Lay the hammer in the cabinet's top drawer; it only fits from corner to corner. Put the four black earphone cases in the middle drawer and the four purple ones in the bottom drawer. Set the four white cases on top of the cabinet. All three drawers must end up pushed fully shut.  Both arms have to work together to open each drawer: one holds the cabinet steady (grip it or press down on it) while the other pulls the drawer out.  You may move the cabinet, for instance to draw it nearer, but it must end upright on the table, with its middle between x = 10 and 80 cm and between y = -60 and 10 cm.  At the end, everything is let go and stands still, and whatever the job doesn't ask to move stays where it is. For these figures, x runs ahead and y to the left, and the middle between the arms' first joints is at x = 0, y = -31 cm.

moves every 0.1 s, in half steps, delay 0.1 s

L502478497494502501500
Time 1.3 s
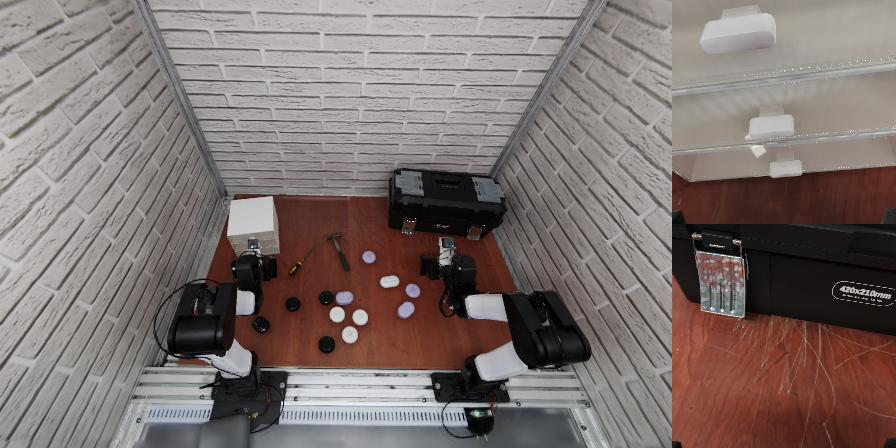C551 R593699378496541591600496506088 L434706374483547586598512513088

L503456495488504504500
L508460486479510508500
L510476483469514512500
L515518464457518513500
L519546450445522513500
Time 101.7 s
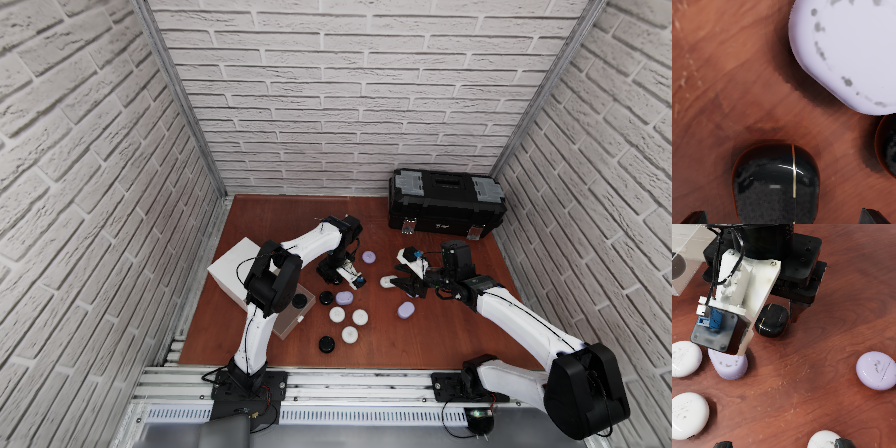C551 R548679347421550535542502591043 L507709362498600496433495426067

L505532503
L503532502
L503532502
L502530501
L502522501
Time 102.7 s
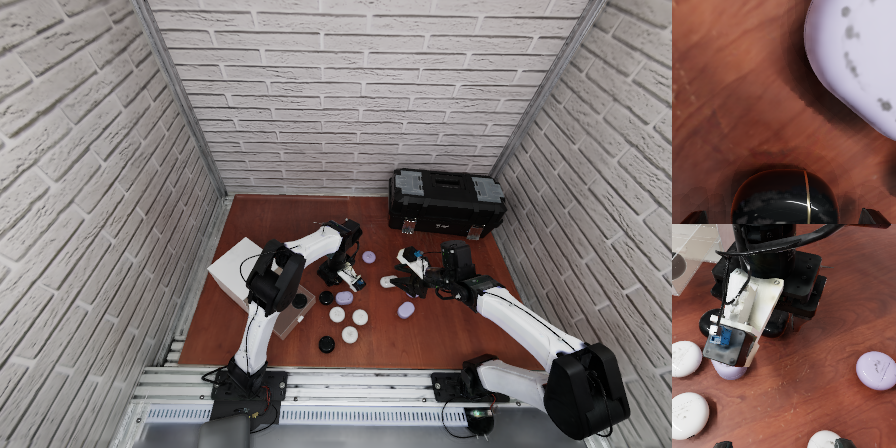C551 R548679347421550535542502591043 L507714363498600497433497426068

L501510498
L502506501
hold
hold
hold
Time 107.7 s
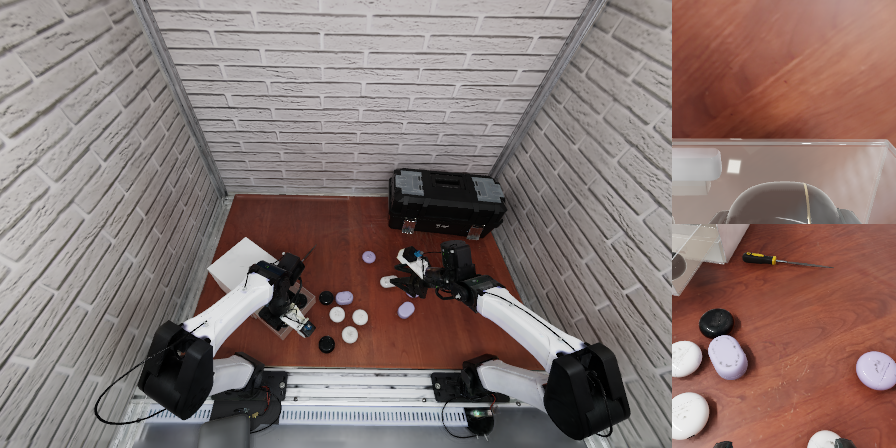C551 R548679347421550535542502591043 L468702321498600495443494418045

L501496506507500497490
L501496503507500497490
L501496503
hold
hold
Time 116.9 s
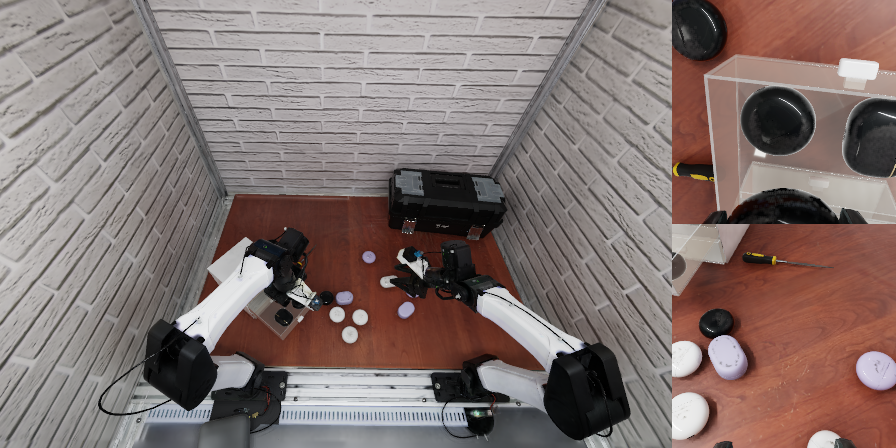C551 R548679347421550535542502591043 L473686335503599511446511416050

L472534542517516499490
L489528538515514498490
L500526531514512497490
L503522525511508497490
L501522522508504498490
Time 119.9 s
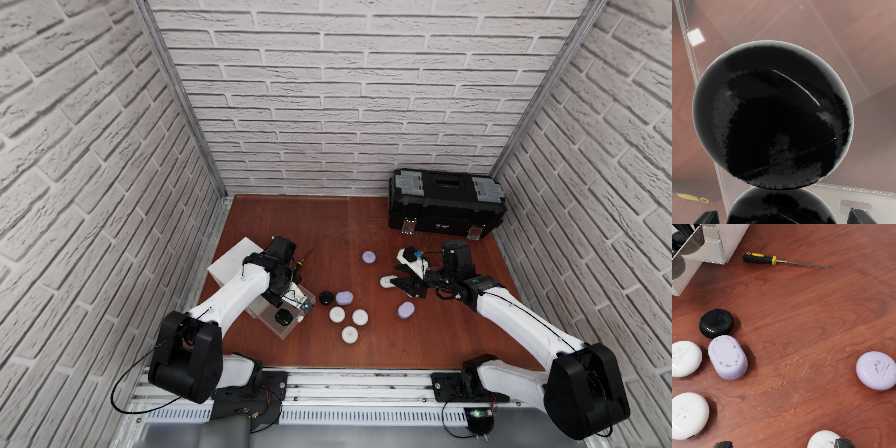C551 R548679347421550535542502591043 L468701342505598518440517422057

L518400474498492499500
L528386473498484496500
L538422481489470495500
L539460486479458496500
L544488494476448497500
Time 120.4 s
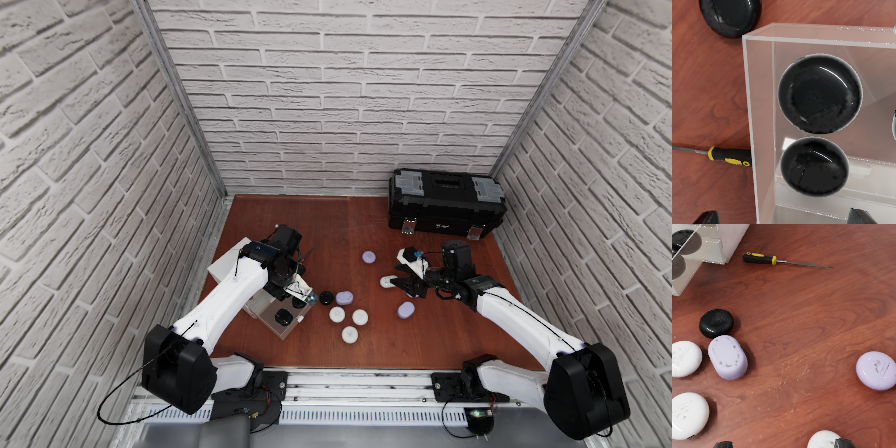C551 R548679347421550535542502591043 L474684341507598520445521419057

L546498502476444497500
L551496505480442497500
L553494509482442498500
L558498510484442499500
L560500506484440499500
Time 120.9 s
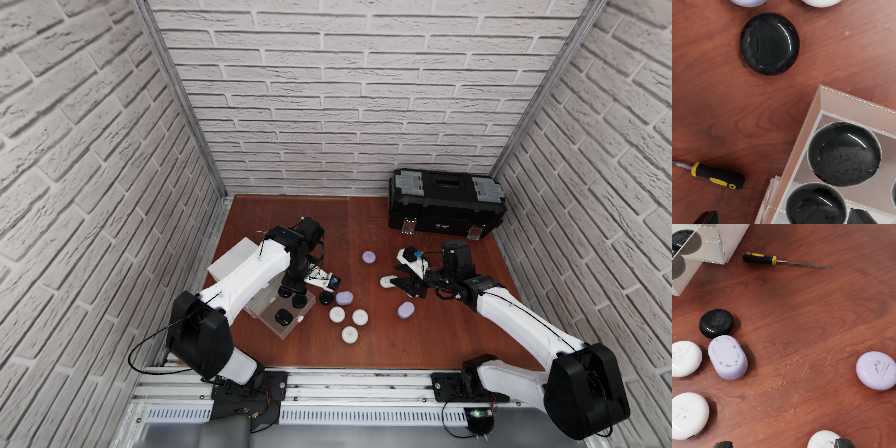C551 R548679347421550535542502591043 L483685343505599509468510406057

L559504503485440502500
L560504502485440502500
L559520499485442505500
L556532497487446506500
L538526495490460505500
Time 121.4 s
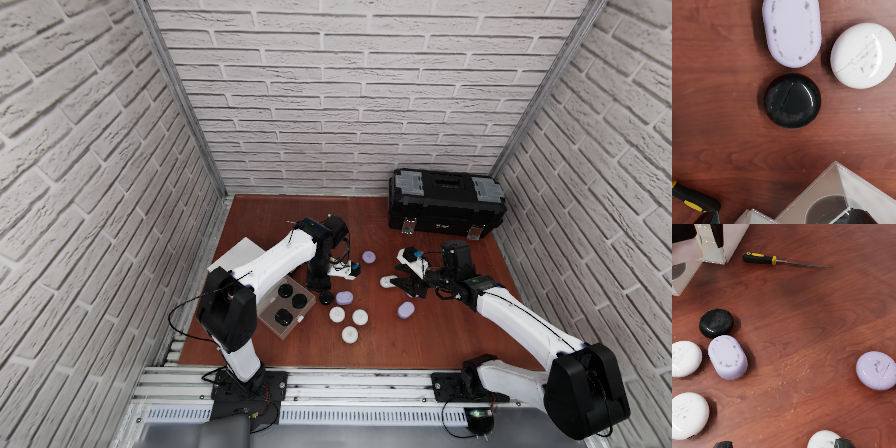C551 R548679347421550535542502591043 L496688345502600500502500400057

L523530498495472504500
L512526503500482500500
L510532504503488499500
L507538500500492500500
L507534500
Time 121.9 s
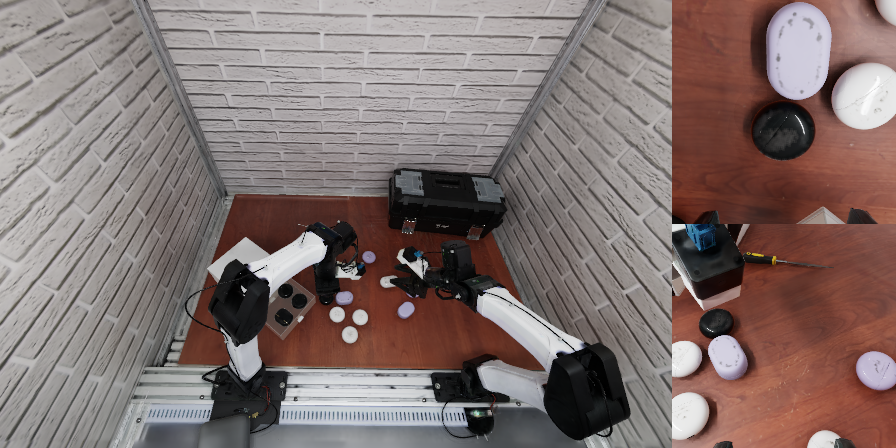C551 R548679347421550535542502591043 L499694345501600497516497401057

L510528504
L508526502
L506526501
L507526500
L507526500
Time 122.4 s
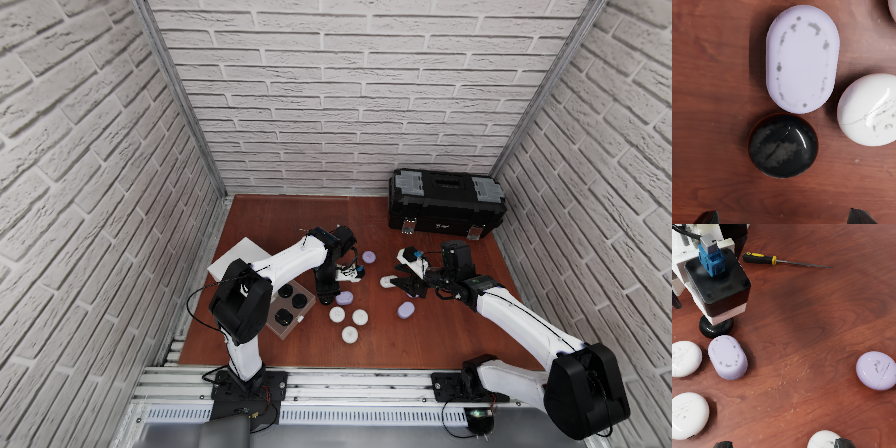C551 R548679347421550535542502591043 L499699345502600497518497402057

L506520499
L506516499
L506510499
L504510498
L502510497
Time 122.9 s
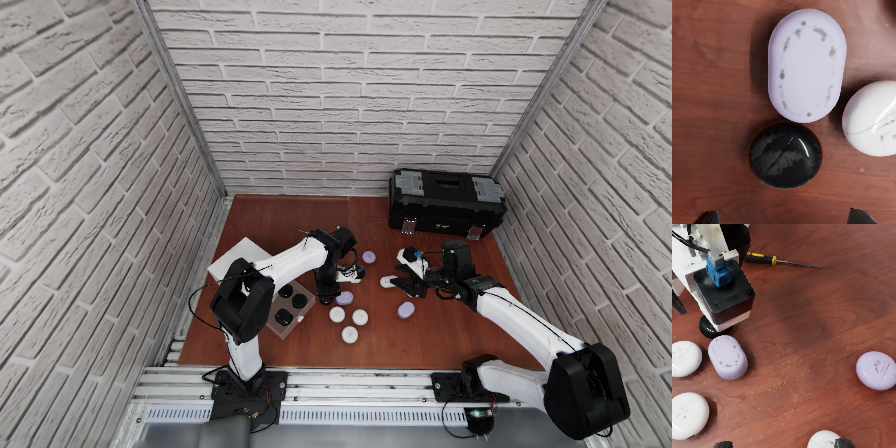C551 R548679347421550535542502591043 L499700345502600498518497402057

L502510497
L502508497
L501504498
hold
hold
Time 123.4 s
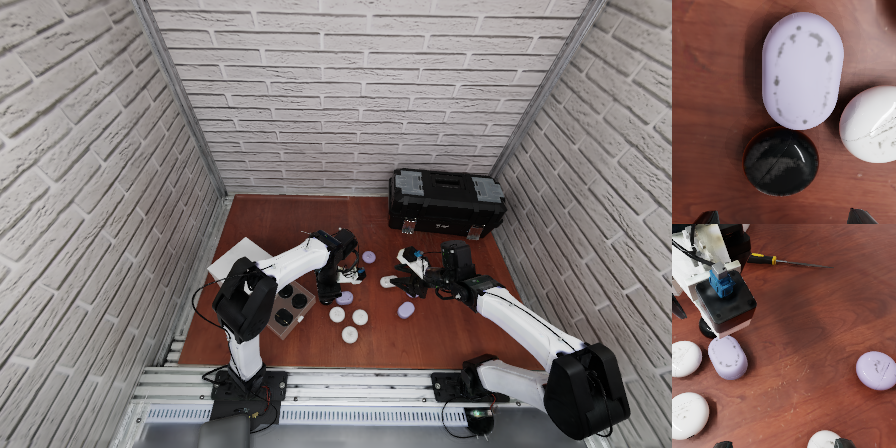C551 R548679347421550535542502591043 L500702345501600497518497402057

hold
L497522501
L499538502
L497544501
L501542506
L504534509
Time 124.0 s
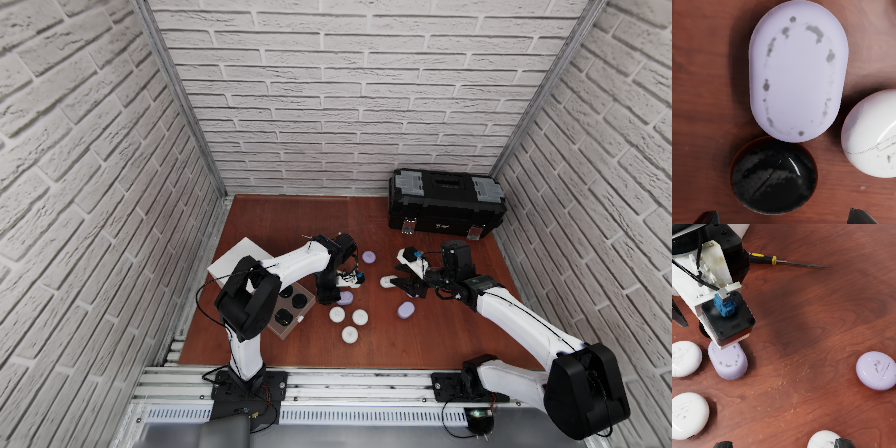C551 R548679347421550535542502591043 L499706344500600495519495402057

L503528511
L502526508
L502522508
L500520507
L500520507
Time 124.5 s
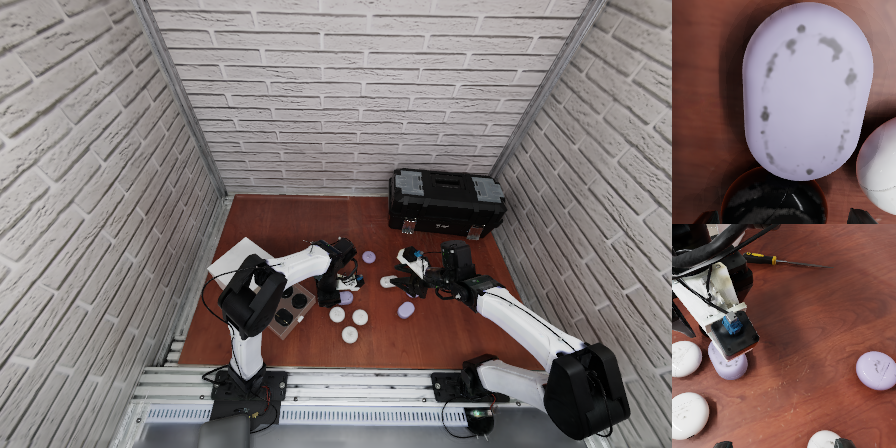C551 R548679347421550535542502591043 L499712344501600496519496402057

L499520506
L499516506
L497510505
L499504506
L497502505
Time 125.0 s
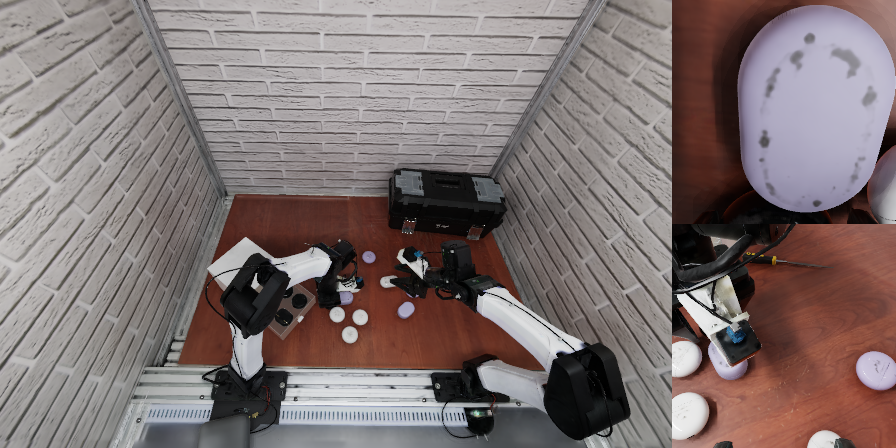C551 R548679347421550535542502591043 L499715344501600496519496402057

L497502505
L495502504
L496502502
hold
hold
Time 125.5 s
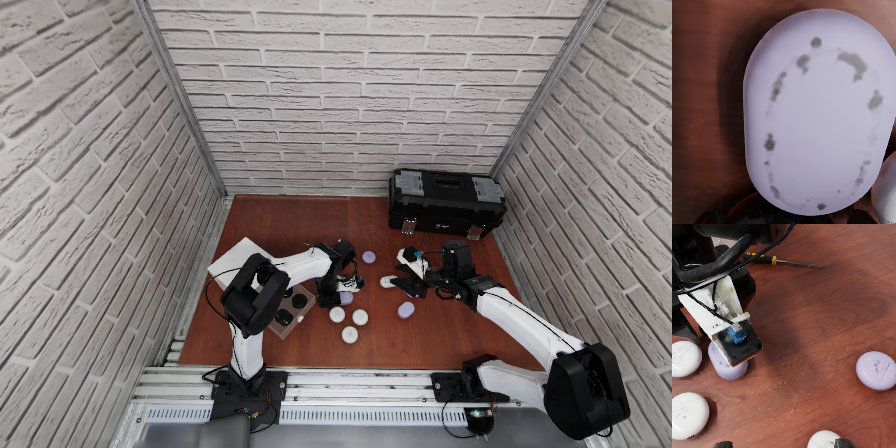C551 R548679347421550535542502591043 L500715344501600497519497402057

hold
hold
L500500500499500502460
L500500500499500502460
L500500500499500502460
L500500500499500502460
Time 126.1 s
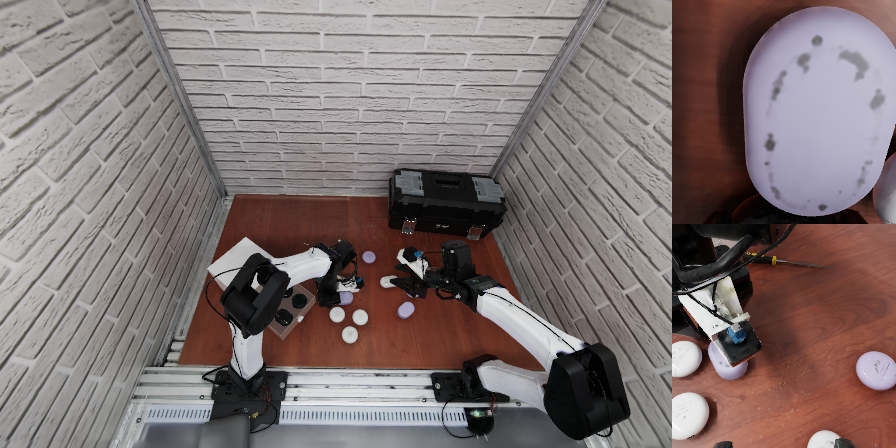C551 R548679347421550535542502591043 L499715344501600497518497402050

L500500500499500502460
L500470500
L502440501
L502424501
L501406503
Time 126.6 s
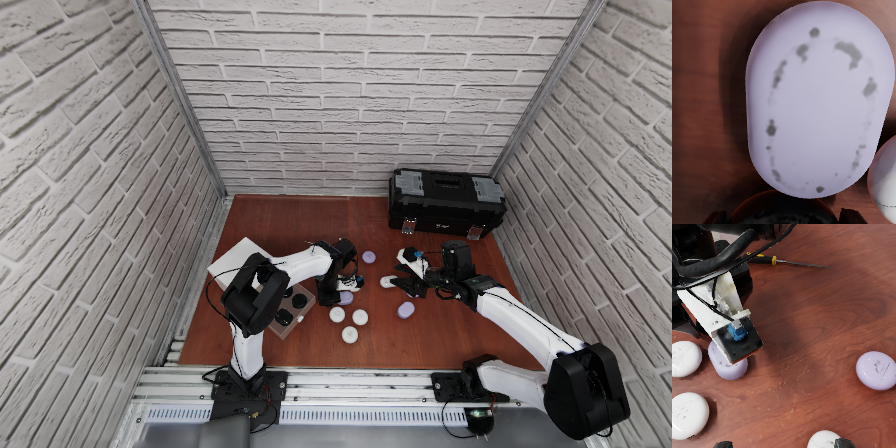C551 R548679347421550535542502591043 L499714344499600496518496402050

L497396498
L494382494
L495402492
L479404489504506498490
L464406485503512499490
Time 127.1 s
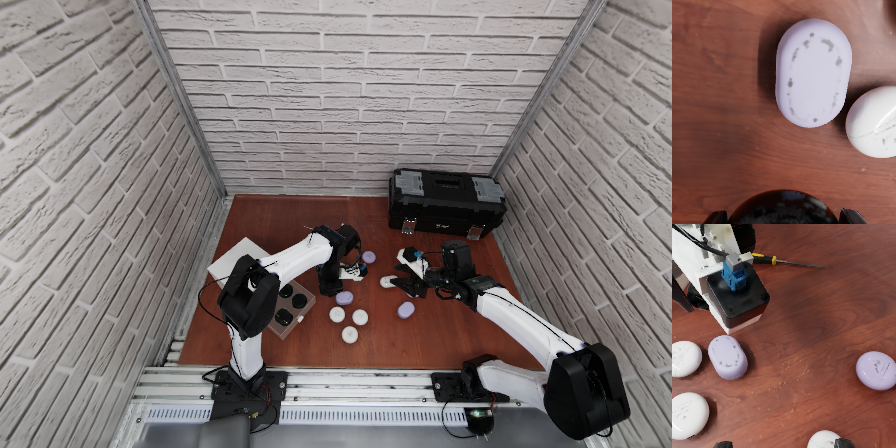C551 R548679347421550535542502591043 L500698346499600496518496402050

L465412488504514498490
L445420490507526497490
L427436485508538498490
L437454485507534500490
R475516499499502494500 L436468477506536501490
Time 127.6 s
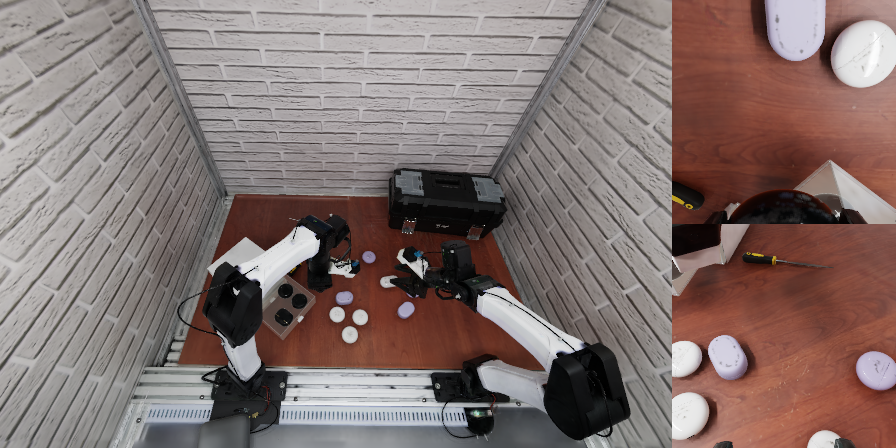C551 R548679347421550535542502591043 L492687345499600497507497400050

R447530498495504490500 L438476476505540503490
R442536499496504488500 L441480478503538502490
R439540500496510488500 L440476479506538501490
R439536504500516488500 L444476477507538500490
R427536500500516488500 L441480473506540501490
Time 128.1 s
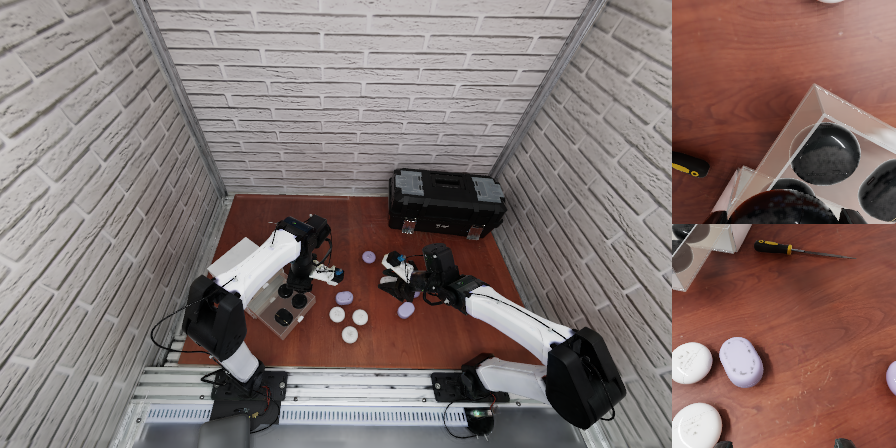C551 R538684344423556532540502592043 L481685342496600498486497401050

R429538494502520489500 L442482472506540501490
R430534492504522493500 L442484472505542503490
R431524490508524495500 L444488468505542503490
R432522484507524500500 L447490467505542503490
R435520479509524501500 L448492466504542505490
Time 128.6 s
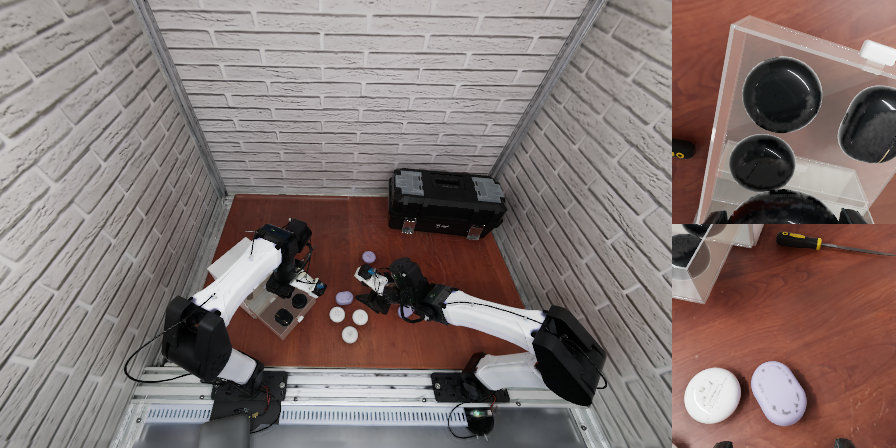C551 R522691337429561535543499590043 L470685338494600500465498407050

R436516475510524504500 L450494467504542505490
R440512468511524509500 L455510470502538504490
R442510464510526511500 L458524472502534504490
R444506461510526513500 L464534478503532502490
R451502458508526517500 L476550493507524500490
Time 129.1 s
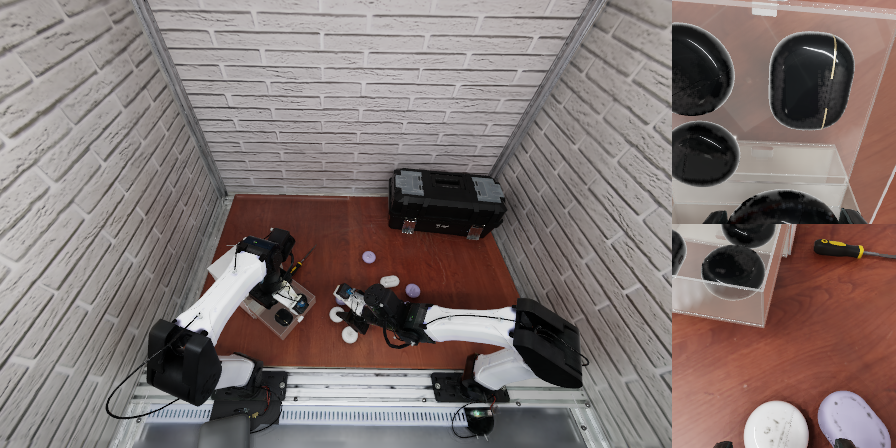C551 R508696326430559541548496588043 L461688331491600499446494416050

R456498454509524520500 L485564505510516499490
R462494455509524520500 L493570512511510497490
R473494472507522516500 L498552518514506497490
R481496477507520516500 L501524522514504497490
R488492481504518517500 L504504521512504496490
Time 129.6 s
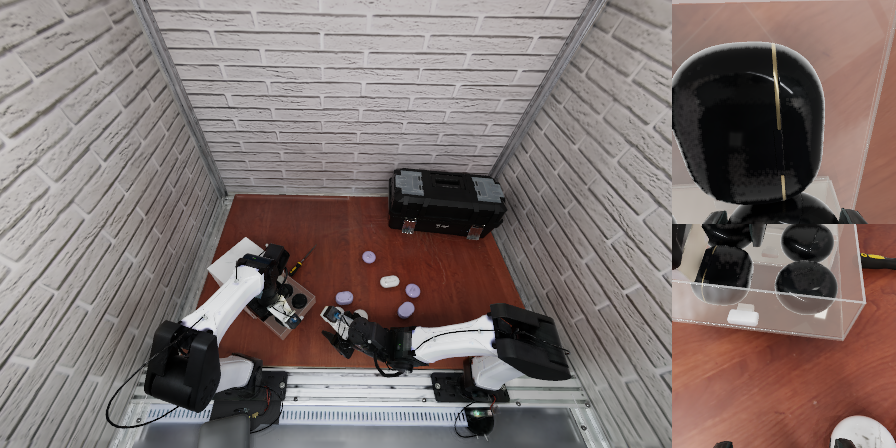C551 R499697314429553547553496585043 L457701328490599499439493421049

R487494475504516517500 L502498515509502496490
R490498478503514514500 L502498508507500497490
R493500484503514511500 L502498504
R497502489504512509500
R499502490503510507500
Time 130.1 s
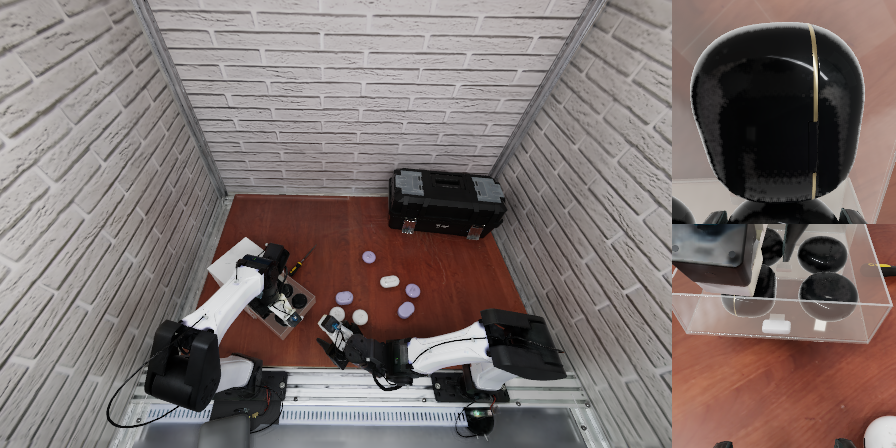C551 R496696308428547551557499582043 L458701331490600503438496421049

R499504490503510507500
R497504489503508507500
R497504489503508507500 L500496500
R499504494502508504500
R501504498502508504500
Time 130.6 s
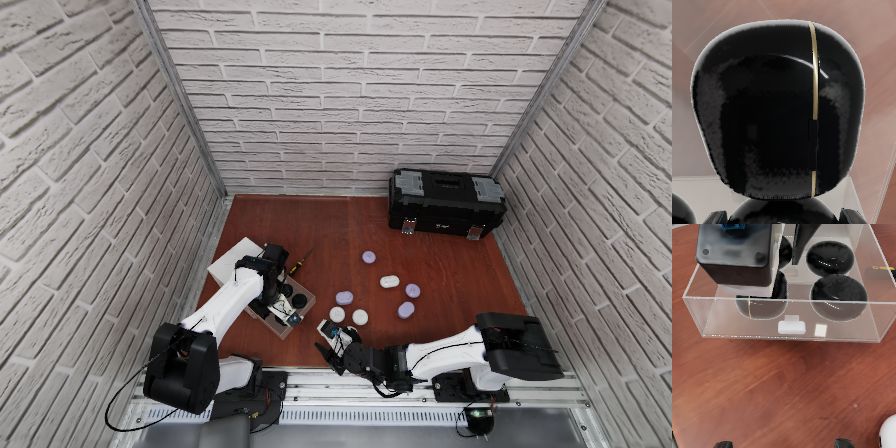C551 R495695305427545552559500581043 L457701331491599504439498421049

R503504502502508504500
R503504502503506502500
R503504502
R503506502
R502506501
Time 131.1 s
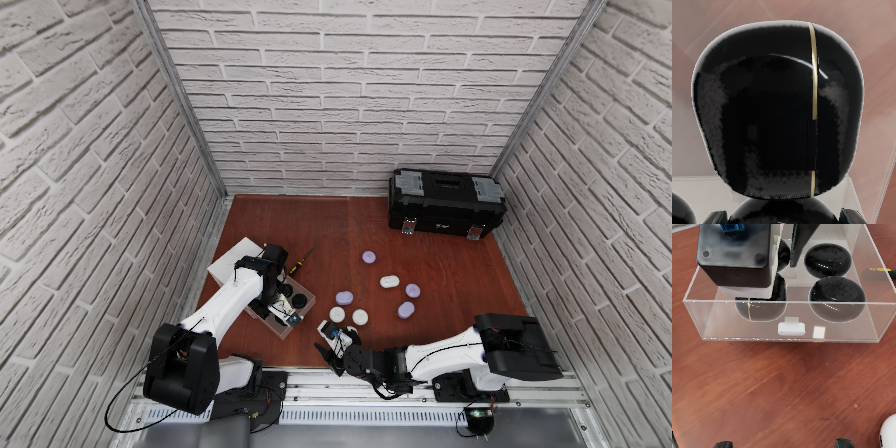C551 R495695305428544554560501580043 L458701331491600504439498421049

R502504501
hold
hold
hold
hold
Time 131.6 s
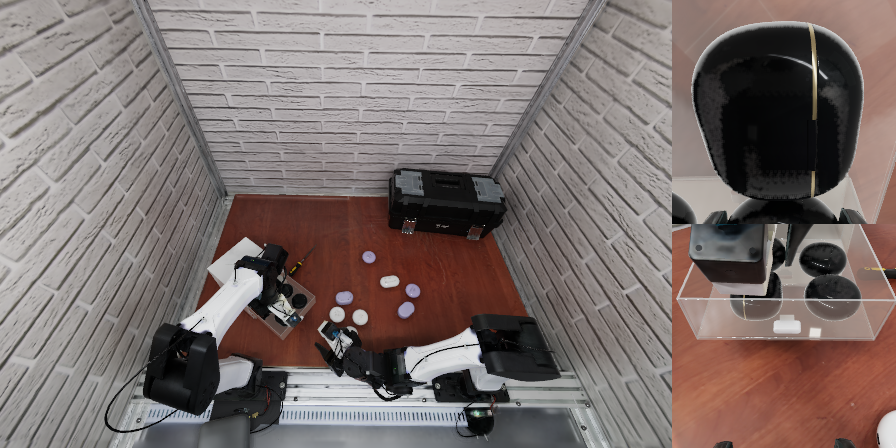C551 R496696306429543555561500579043 L458701331491600504439498421049

hold
L500500500500500500514
L500500500500500500508
L500500500500500500507
hold
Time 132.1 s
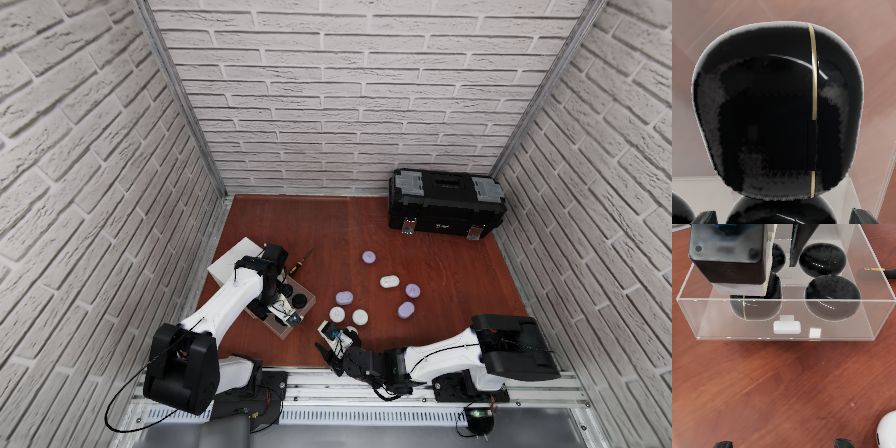C551 R496696306429543555561500579043 L458701331491600504439498421059

hold
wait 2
L502470492
L504442486
L505430484
L506416483
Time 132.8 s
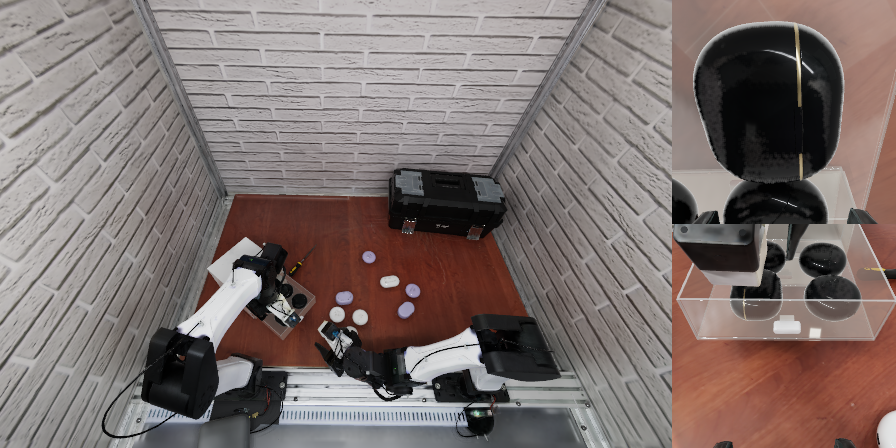C551 R496696306429543555561500579043 L458697330492600505438499421057

L504414474494496501500
L502412471492494502500
L493424493494482499500
L483438513495470497500
R478506517 L476458532493462496500
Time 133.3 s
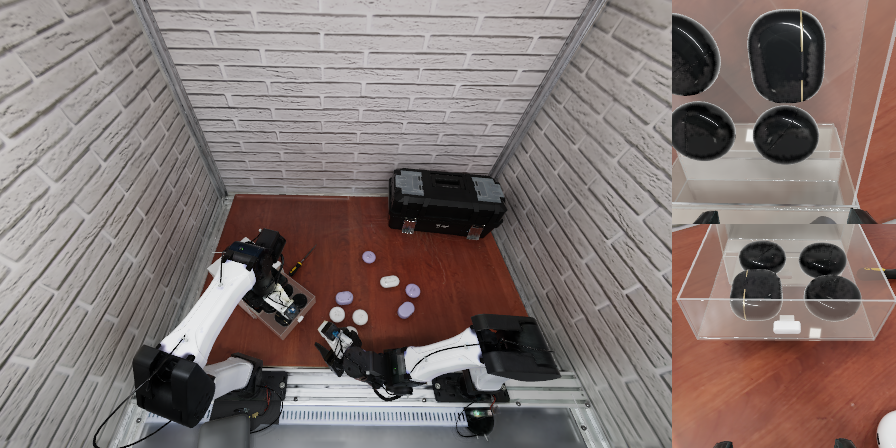C551 R496696306429543555561500579043 L458681330493599508441502419057

R453512534 L473472544493458496500
R441510543 L478482540496464495500
R427498554 L477482542499464494500
R420488554501498510500 L472480546500462493500
R425488550502498508500 L472480546500466493500
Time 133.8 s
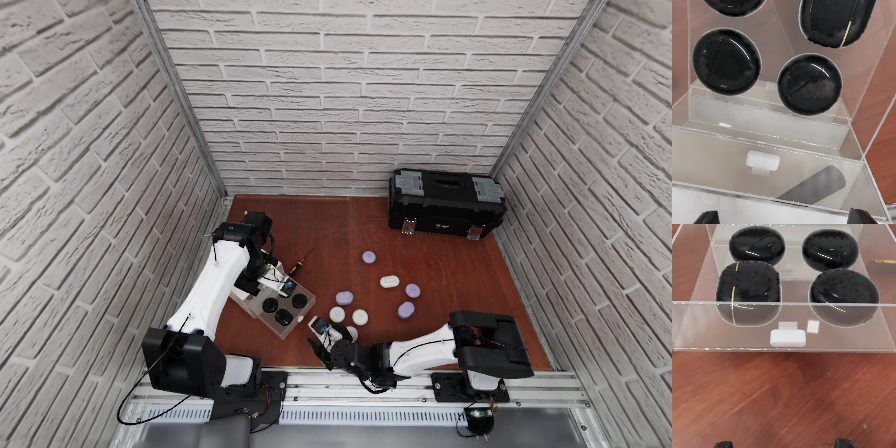C551 R490701310431546555562499579043 L453676338494600505459502409057

R427492549502496508500 L464482551500462493500
R430492549501496506500 L456484555500458493500
R444490538501496506500 L467486543501466494500
R441490543 L476492532500474496500
R437492548 L484494523500480496500
